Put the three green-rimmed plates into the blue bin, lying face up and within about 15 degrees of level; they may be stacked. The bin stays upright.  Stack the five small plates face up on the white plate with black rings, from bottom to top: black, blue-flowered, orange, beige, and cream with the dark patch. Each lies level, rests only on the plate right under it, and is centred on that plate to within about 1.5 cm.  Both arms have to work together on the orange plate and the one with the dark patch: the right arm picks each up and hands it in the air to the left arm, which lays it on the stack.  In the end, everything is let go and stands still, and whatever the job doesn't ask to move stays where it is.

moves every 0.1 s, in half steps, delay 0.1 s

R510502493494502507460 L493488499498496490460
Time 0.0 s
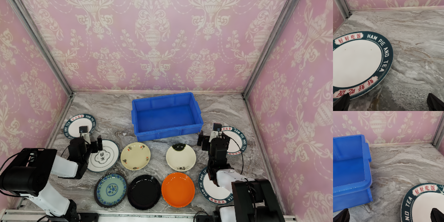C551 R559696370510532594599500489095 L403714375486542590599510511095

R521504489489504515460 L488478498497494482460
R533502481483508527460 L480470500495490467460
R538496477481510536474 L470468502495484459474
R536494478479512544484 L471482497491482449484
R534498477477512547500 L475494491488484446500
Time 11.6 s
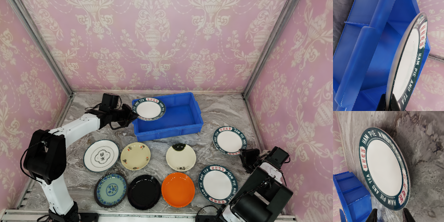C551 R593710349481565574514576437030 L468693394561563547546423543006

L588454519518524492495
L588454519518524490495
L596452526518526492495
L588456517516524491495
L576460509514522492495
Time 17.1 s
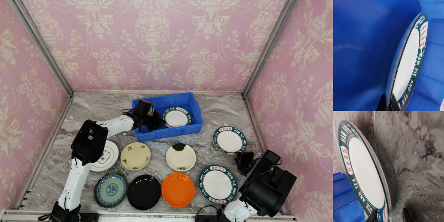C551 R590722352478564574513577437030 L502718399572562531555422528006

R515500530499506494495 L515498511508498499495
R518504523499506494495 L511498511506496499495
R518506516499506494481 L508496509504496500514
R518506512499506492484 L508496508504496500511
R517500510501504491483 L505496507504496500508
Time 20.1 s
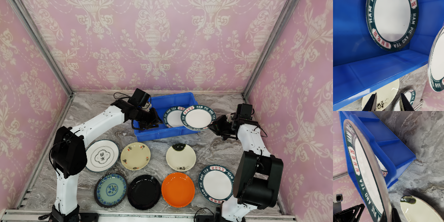C551 R553691375443565550542575449006 L495692377559579518578439515029

R422462557522462506495 L470482430509518535500
R419464554520460507495 L468488429509518537500
R416466553518460507495 L465496428508520540500
R419466550518462507495 L462500431508518538500
R416466549517460508495 L461502430508520540500
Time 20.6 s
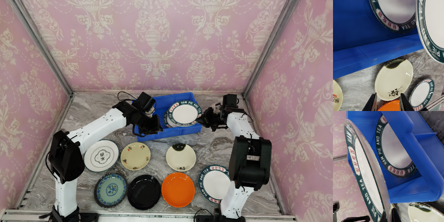C551 R539692385433563539550578462006 L495690366547587516588452501029

R415468545515460509495 L459504429510520539500
R419468544515462509495 L458502433510520539500
R414474539514460512495 L458500433510520539500
R414476537512460512495 L457500436512522538500
R417476535512460512495 L454502439512520538500
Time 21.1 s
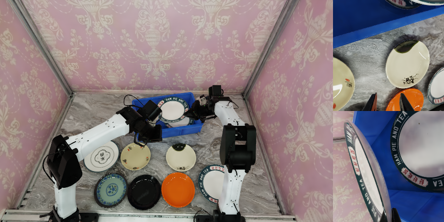C551 R524692395425561525556579476006 L494692355534593514594467486029

R419478530509462511495 L453502431514524542500
R426478521507464512495 L454500433515524541500
R444474511506472513495 L454498443514520538500
R458474498503478512495 L454496452515518535500
R469472494503484512495 L451494462513514531500
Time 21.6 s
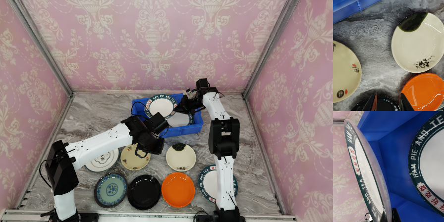C551 R512695403420559512558581488006 L493694343522596516594484470029

R472468497505486511495 L451496462513514531500
R473470498505488511495 L455494465512514528500
R471470499505488511495 L457492471511512526500
R474472496505490511495 L457492475510510524500
R478472494505492511495 L459492476510508524500
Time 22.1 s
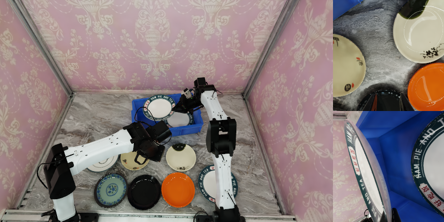C551 R511695403420559508558581490006 L491695338514597519592494460029

R481470495505492511495 L459492474510508524500
R481470495506492513495 L459492476510508524500
R481470497507492512495 L458490483509506520500
R481470497507494512495 L459490489508502518500
R481470497507494510495 L460488493507500517500
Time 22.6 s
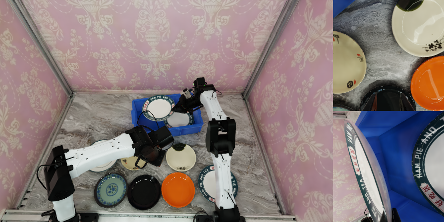C551 R510695403419559507558581490006 L491695334511597521590500456029

R481472497507494510495 L460488493506500515500
R481470497507494510495 L462488492506500515500
R481470497507494510495 L462488492504500515500
R481470497507494510495 L464488492506500515500
R481470497507494510495 L464488492506500513500
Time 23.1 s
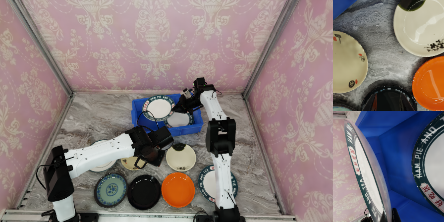C551 R510695403419559507558581490006 L490695335510597522590501456029

R481470497507494510495 L465488493506500513500
R484472498507494510495 L466488493506500513500
R489474500506496508495 L466488493506500513500
R494478502507498506495 L466488493506500513500
R500482504506498504495 L466488493506500513500
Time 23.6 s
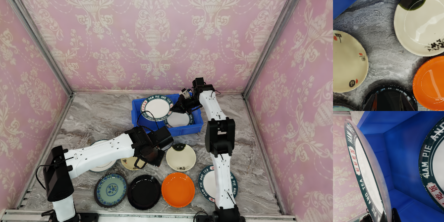C551 R508693402417556506555583491006 L490695334510597522590501456029

R500484504505498502495 L466488493506500513500
R500484504505500502495 L466488493506500513500
R501488502 L471490493505500511500
R501494502 L479494496502500510500
R501494502 L487500499501500506500
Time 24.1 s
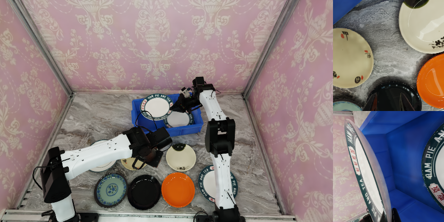C551 R508692402417555506555583493006 L487694334507597524590505456029

R501494502 L491504499
R501494502 L496502500
R501494502 L496502500
R501494502 L496502500
R501494502 L496502500
R502494499 L496502500
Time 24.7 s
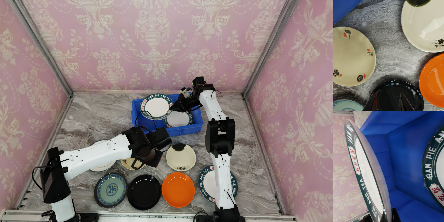C551 R508692403417555506555584493006 L486693334505597524589506456029

R502496499 L496502500
R502496499
R502496499
R502496499
R493500483494504501495 L496504486501506508500
R483502470486508502495 L495506472503512516500
R485524474490504491495 L492510451507520525500
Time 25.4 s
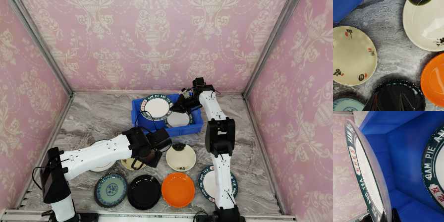C551 R508694401416555505554583490006 L486693333504597525589508455029

R486528493504500483495 L489512439510526533500
R493540509513496475495 L486516436511528537500
R504566514514494466495 L480518439513530540500
R506586515509490466495 L477520442517528540500
R505602517506486469495 L476522445517530540500
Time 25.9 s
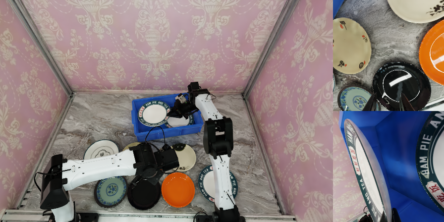C551 R504700398420560503560580490006 L486694319494595532575525439029

R496602511502490475495 L475524447520530542500
R488590497498494479495 L476526449522530541500
R491562495499496483495 L477526451525530539500
R496546502502498488495 L480524452525530539500
R506542504502500488495 L480522454528530536500
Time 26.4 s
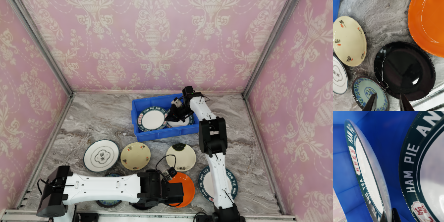C551 R501711399425566499566575494006 L484696305485588546552546428029

R508542503500500489495 L481520456529530533500
R509542501497500488514 L477520457531530532500
R509538501497500488511 L479516457532530530500
R512538502497500488509 L482520458534530529500
R515538500497500488500 L483522460535530526500
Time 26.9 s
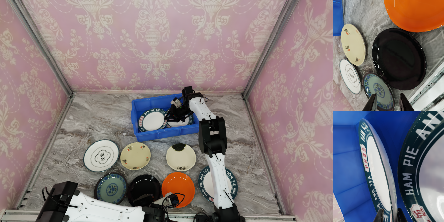C551 R501712399425566500566575495017 L483698293487577562526563427029

R523536499497500488500 L485542474529522522500
R532534497497502488500 L486558488525516518500
R541526495497502488500 L492560501518506512500
R544518492495502489500 L498554505513500505500
R546492496498502490500 L502534506509498501500
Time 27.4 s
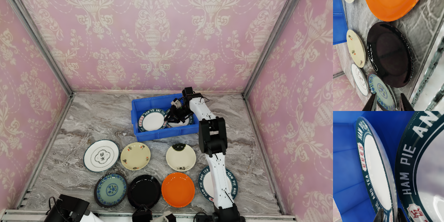C551 R502713399425566499566575496017 L480706287489567573508574433029

R543470495498502490500 L502522504507498501500
R538440492495506498500 L498514505507498501500
R532414493496512506500 L496512506508498503500
R533398490495516513500 L496512506507498506500
R533390490492520517500 L494512507507498506500
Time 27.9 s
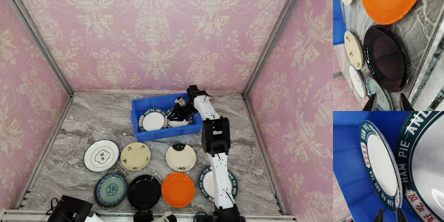C551 R506706399423563500563577493017 L481708287490567573509574433029

R542416467491520510500 L493512505507500506500
R552450443489520500500 L493512505507500506500
R561472428491518493500 L493512505507498506500
R547480458498514490500 L495510504507498506500
R550486464502514488514 L495510504507498506500
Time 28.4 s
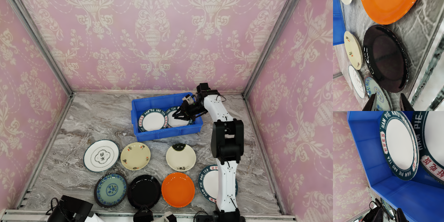C551 R513691389418557505556581484017 L481708287490567573509574433029

R555496455502516488514 L495510504507500506500
R566504435498518486507 L495510504507498506500
R555502457501516487500 L495510504507498506500
R556504463504516483500 L495510504507498506500
R558516458501516482500 L495510504507498506500
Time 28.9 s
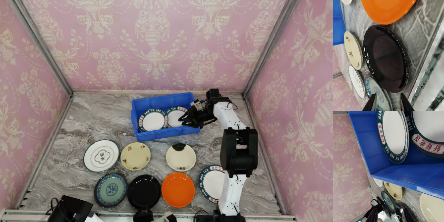C551 R520687379419557512555582482030 L481708287490567573509574433029

R569530438497518482500 L496510506507498506500
R560526457498516481500 L495508504507500506500
R560526457500516480500 L495502504
R560528453501514478500 L497498503
R570536435497516477500 L497498503
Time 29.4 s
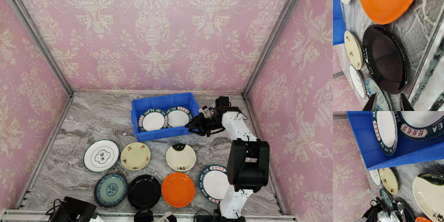C551 R528687368420558518554581477030 L481710287489566575508575435029

R561530454498514479500 L494498502
R560532453498512479500 L494498502
R561536444495512478500 L494498502
R569542427493514479500 L495498504
R558534443493512479500 L494498502
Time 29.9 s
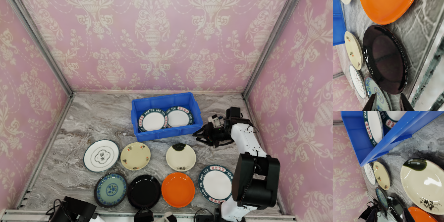C551 R537689357424559526554580474030 L481709287489565575508576435029

R555534440493510479500 L494498502
R556538433491510480500 L494500502
R566544415487514480500 L494500502
R553538432486510482500 L494500502
R549536431486508482500 L494500502
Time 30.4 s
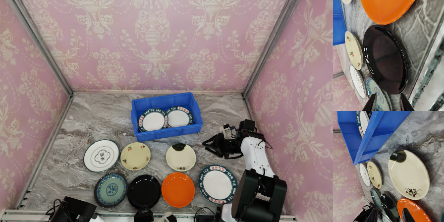C551 R546690347429561534554579471030 L481709287489565575508576435029

R546540430484506483500 L494500502
R548542425482508484500 L496500502
R542538430483506486500
R532534436483502486500
R525534441482500488500
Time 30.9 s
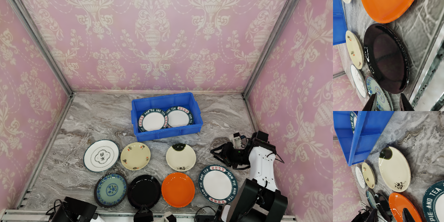C551 R554692338434563540555577469030 L481709287488565575508576436029

R520532446480500489500
R518532451481500491500
R514530452479500492500
R515530454479500492500
R514528452479500492500
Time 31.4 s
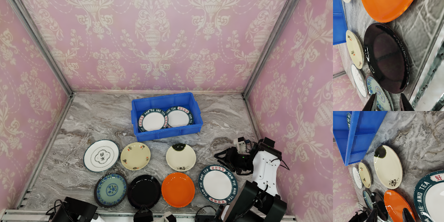C551 R558693334436564542556576468030 L480709287488564576507577436029

R514530452479500492500
R508528457480498493500
R503526462480498493500
R503526466478498494500
R504526468478498494500
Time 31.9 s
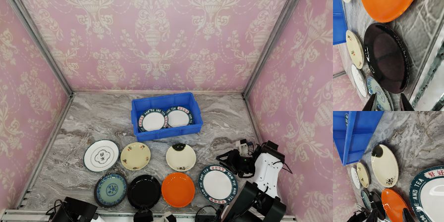C551 R559693332437565543557576468030 L480709287488564576507577436029

R504526468479498496500
R504526468479498496500
R502526469479498496500
R503526471479498496500
R503526471479500496500
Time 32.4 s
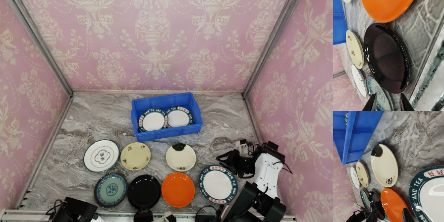C551 R559693332437565543557576468030 L480709287488564576507577436029

R503526471479500496500
R503526471479500496500
R503524471479500496500
R503524471479500496500
R503522472481500495500
R502522475481500497500
R503520477483500496500
R503518477483500496500
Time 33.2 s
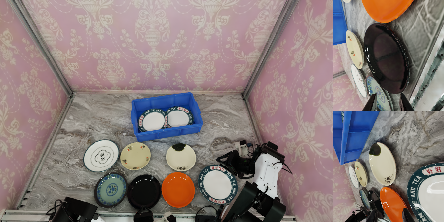C551 R559694331438567541557575466030 L480709287488564576507577436029

R503518477483500496500
R503518477483500496500
R504518479483500496500
R504518479483500496500
R503516481486500497500
R504514483488500498500
R503514486488500498500
R503514486488498498500
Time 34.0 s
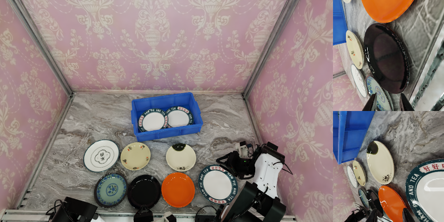C551 R559695330438568540558573464030 L480709287488564576507577436029

R503514486488498498500
R503514486488498498500
R503514486488498498500
R503514488490498498500
R519518464489504496500 L501520502
R536522441489508496500 L501540502
R546524419487510495500 L501552502
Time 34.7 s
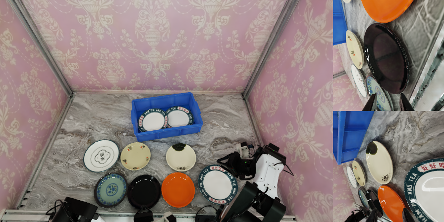C551 R561695328439568541557573463030 L481710287488564576507577436029

R542522410489504494500 L499554503
R536522406489500494500 L500550504
R518518425489494496500 L502536504
R515520422487492499500 L502530504
R517522419487494501500 L502524504
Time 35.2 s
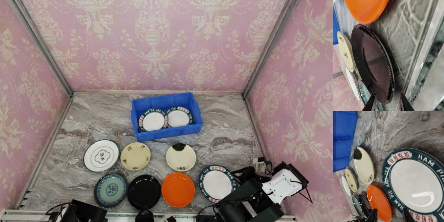C551 R573698316449572548556570455030 L481718287488564576507577436029

R528526408486500504500 L498524505
R514522426489494505500 L495520504
R499538442490488507500 L494516511
R491554454490486507500 L494512518
R488560462491490508500 L493508529
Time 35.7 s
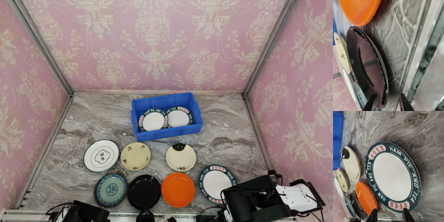C551 R580703305453574549555568451030 L481720287488564576507577436029

R492556471491492504500 L492504538
R494536481492492501500 L493502540
R494520485493492503500 L498496536
R492510486492494506500 L501496523496500495500
R487508486492494508500 L503496516495500493500
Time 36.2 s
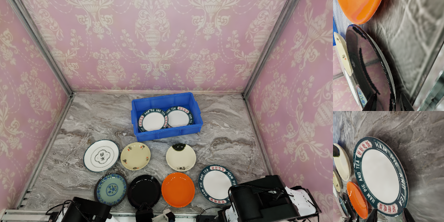C551 R581710303453574548556567452030 L479722293486563577505578437029

R485506485492494508500 L502500510495500493479
R485506485491494510500 L502502506495500493479
R485506485491494510500 L503500503498500494481
R485506485491494510500 L501496502498500494492
R485504485491494510500 L501482502
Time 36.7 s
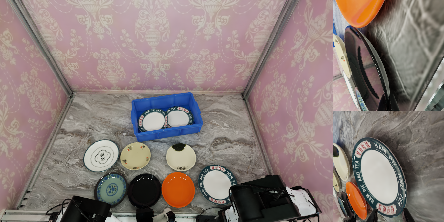C551 R581710303453574548557567452030 L480722293487563576506577437005

R485504485491494510500 L500470500
R485504485491494510500 L484450518496492495500
R485504485491496510500 L468430533496486495496
R486504487491496508500 L460424539496482495496
R486504487491496508500 L442442553495476498496
R485504485491496510500 L426464560494474502496
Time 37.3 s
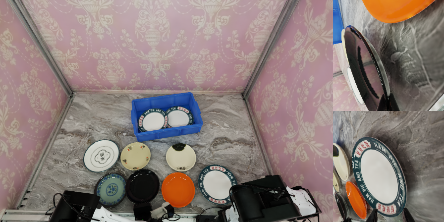C551 R581710303453574548557567452030 L478714297486564575512576437005

R485504485491496510500 L418478563493472503496
R483504486491496510500 L420482562492472501496
R483504486491496510500 L426486560491472499496
R483504486491496510500 L429490557490474498496
R483504486491496510500 L429494557490474498496
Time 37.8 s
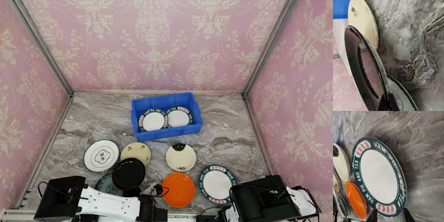C551 R581710303453574548557567452030 L464710310471565570523576439004

R483504486491496510500 L431496558489474496496
R484502487493496509500 L437496555491476493496
R485500491495496509500 L437498557491476493496
R489498494496498506500 L439498556492478492496
R489496496498498505500 L441500556492478492496
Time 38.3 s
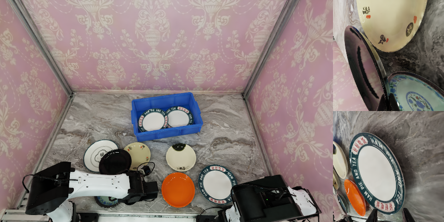C551 R580711301452575545557566451030 L450709323458567561535574442004

R490496498 L439500556494478492496
R490496498 L443500555494480492496
R490496498 L450500552494482492496
R490496498 L465500539496488491496
R490496498 L475504533498492490496
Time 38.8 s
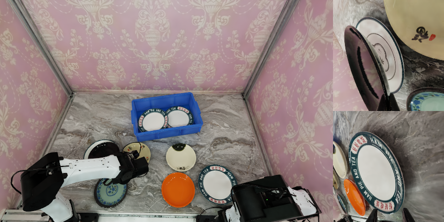C551 R580711301451575545557566451030 L438708334448569551545572447004

R490496498 L481508526498494490496
R493496499 L482510523498492490496
R493498499 L484510520498494490496
L488510518501494491496
L492510512501498491496
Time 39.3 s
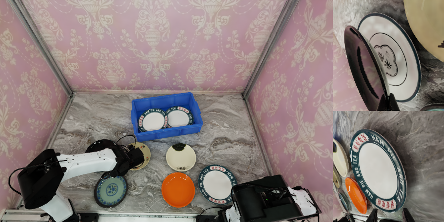C551 R579711301450574544556567451030 L433709339446570547549571449004

L495514509499498492496
L494518507499498494496
L495520509499498494496
L496522506499498494496
L496520506499498494496
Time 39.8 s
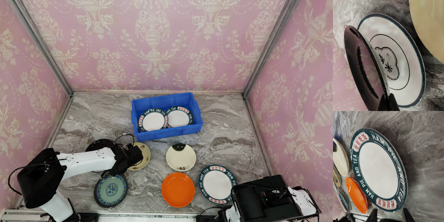C551 R579711301450574544556567451030 L432711341446571546550571450004

L497514503499498494496
L499512503499500494496
L499510503
L499510503
L499508503
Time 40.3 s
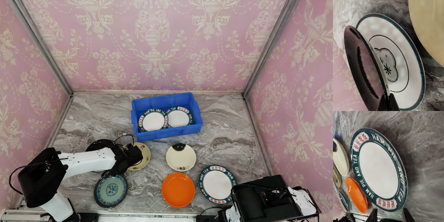C551 R579711301450574544556567451030 L432712341447571546551571451004

L498508501
L498508501
L498508501
L498508501
L498508501
L499506503
hold
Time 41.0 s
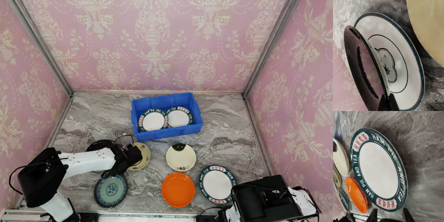C551 R579711301450574544556567451030 L431713341447571546551570450004

hold
hold
hold
hold
hold
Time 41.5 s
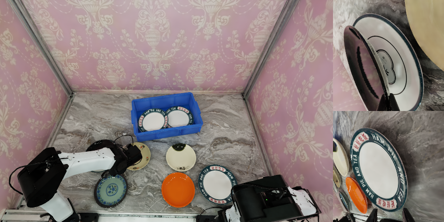C551 R579711301449574544556567451030 L432713341448572545552569450004

hold
hold
hold
hold
hold
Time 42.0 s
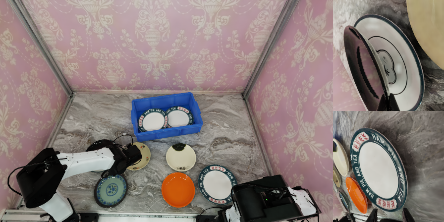C551 R579711301449574544556567451030 L432713341448572546552569450004

R500518500 L496512502
R498538501 L493522503
R500554500 L493524503
R510562502501500493500 L499520503
R519552503502500488500 L504516505
R523540503501500487500 L503514503
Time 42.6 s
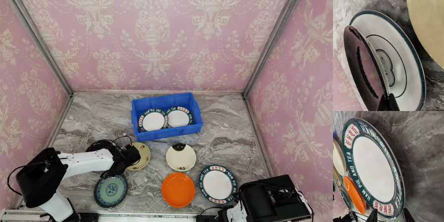C551 R575717300445571543552570450030 L430715341449572546553569451004

R521524508503502486500 L503512501499500503514
R512516512502502488500 L500512500497500503512
R501510517501502491500 L501512497497500503509
R495506524501502493500 L505510496
R497502528503504492500 L512508488
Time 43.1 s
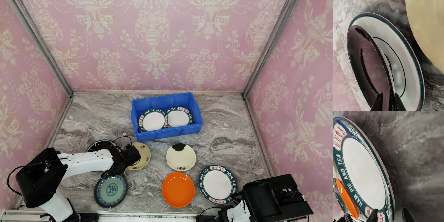C551 R575721301446573542554568450030 L431716342449573546554569451016

R499502529505506491500 L522506480
R507504525506508493494 L529500472
R513506520506508493494 L539494468
R516508517506508493494 L535480470
R515508515507506495500 L528470469
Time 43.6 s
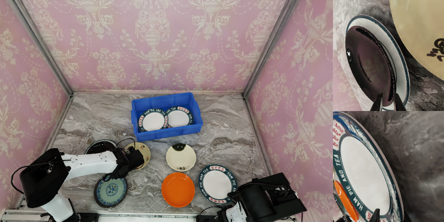C551 R572722302447574541555567450024 L435714339450572548553569451016

R513508514507506495486 L515452474495494504500
R515508515507504495487 L508438477495496504500
R514504513507504495485 L506448454495508504500
R515502511507504495490 L507464425498520505500
R518504507506504493491 L507480410499528507500
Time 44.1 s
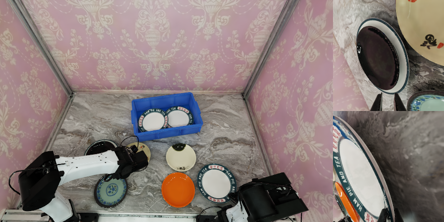C551 R572722303446573543553569450009 L439705334451572550552570450016

R523500503502502488492 L500492404498528512514
R524494501501498487493 L499494407500526511514
R526488500500498485493 L500492413501526508508
R527476502508498492494 L499490411503526507500
R526468500513498499494 L496490410503524507500
